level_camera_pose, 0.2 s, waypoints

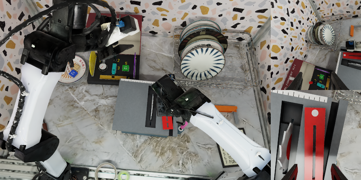R 136 719 271, -1 94 34, 100 -1 3, 55. L -19 444 379, 75 48 46, 25 44 -86, 47. Camera 887, 1 90 43, 100 -1 0
R534680318499594534600499503055 L495611345575548546525544414047

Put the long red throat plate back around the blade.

R534680318499594534600500503056 L495611345575548546525544414048
